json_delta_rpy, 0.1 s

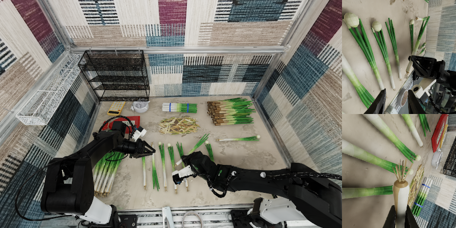R 250 -17 76, 63 47 -62, 48 39 79, 13. L 275 145 117, 0 -85 -53, -9 -53 85, 32. Camera -45 51 798, 63 -1 -78, -4 -100 -1

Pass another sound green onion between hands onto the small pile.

{"right": {"position": {"x": -3.0, "y": 9.1, "z": 5.9}, "rotation": {"roll": 3.9, "pitch": -2.3, "yaw": 7.2}, "grip": 0.11}, "left": {"position": {"x": 2.9, "y": -11.8, "z": 1.8}, "rotation": {"roll": -0.9, "pitch": 0.3, "yaw": 0.1}, "grip": 0.35}}
